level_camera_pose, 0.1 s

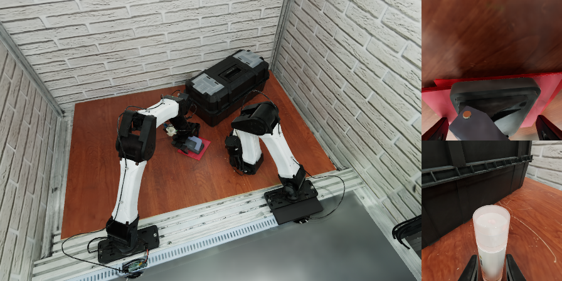R 122 836 681, 10 16 98, 99 -1 -10, 28. L -89 850 618, 27 96 -5, 47 -8 88, 88. Camera 877, 0 80 60, 100 0 0
R530709420510516598599499490028 L478713404527596495547492588088

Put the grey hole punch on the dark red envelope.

R530710420510517598599498490054 L475705404526596494547493588089
